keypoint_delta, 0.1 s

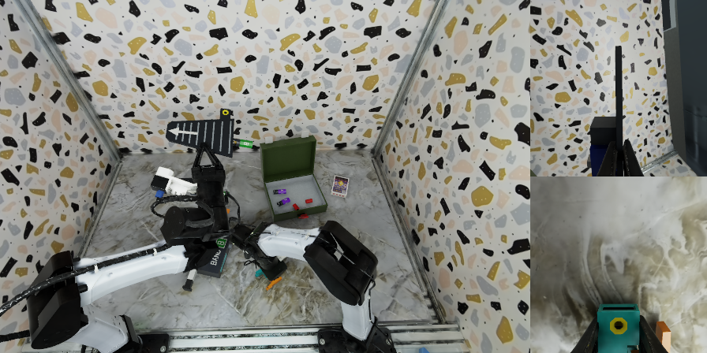R 28 863 335, 20 97 12, 57 -2 -82, 34. L -137 429 439, -19 -35 92, 20 -93 -31, 5. Camera 884, 0 77 64, 100 0 0

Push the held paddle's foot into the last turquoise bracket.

R506459500507500472471502529 L469485486537492498532480497
